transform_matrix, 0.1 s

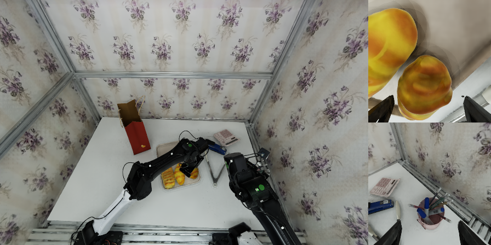R 227 -361 278, 62 -63 -46, -71 -71 0, 70. L 332 -119 42, 9 -13 -99, 77 -62 15, 83. Camera -87 -67 873, 68 0 -73, 1 -100 1
right matrix: 0.330 -0.708 0.625 0.227 -0.325 -0.706 -0.629 -0.361 0.886 0.004 -0.463 0.278; gripper: 0.070
left matrix: 0.633 0.769 0.091 0.332 0.773 -0.621 -0.129 -0.119 -0.042 0.152 -0.987 0.042; gripper: 0.083

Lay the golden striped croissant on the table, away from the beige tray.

right matrix: 0.329 -0.709 0.624 0.227 -0.324 -0.706 -0.630 -0.361 0.887 0.005 -0.461 0.279
left matrix: 0.638 0.766 0.074 0.333 0.769 -0.631 -0.102 -0.120 -0.031 0.122 -0.992 0.021; gripper: 0.078
